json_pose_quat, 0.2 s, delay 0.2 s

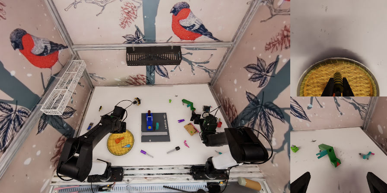R 362 -327 106, 95 -13 -29, -14 -99 0, 89. L 259 239 70, 26 0 -97, 1 -100 0, 15. Camera -119 63 883, 64 0 -77, -2 -100 -1
{"right": {"position": [0.362, -0.327, 0.106], "rotation": [0.039, 0.802, -0.055, 0.594], "gripper": 0.089}, "left": {"position": [0.259, 0.239, 0.070], "rotation": [0.001, 0.992, 0.007, 0.129], "gripper": 0.015}}

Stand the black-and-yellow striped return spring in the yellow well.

{"right": {"rotation": [0.039, 0.801, -0.056, 0.594]}, "left": {"position": [0.257, 0.239, 0.080], "rotation": [0.002, 0.992, 0.007, 0.129], "gripper": 0.000}}
